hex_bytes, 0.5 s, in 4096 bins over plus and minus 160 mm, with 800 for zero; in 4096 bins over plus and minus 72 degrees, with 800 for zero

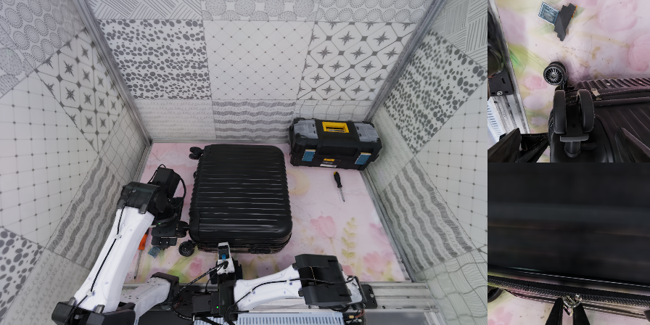R -56 790 227, -12 38 92, 99 0 13, 8. L -213 672 273, 2 99 11, 1 -11 99, 90. Camera 887, 1 78 62, 100 -1 0

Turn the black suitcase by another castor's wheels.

8008008008017FC7FFFFF7E584896C88583E811077
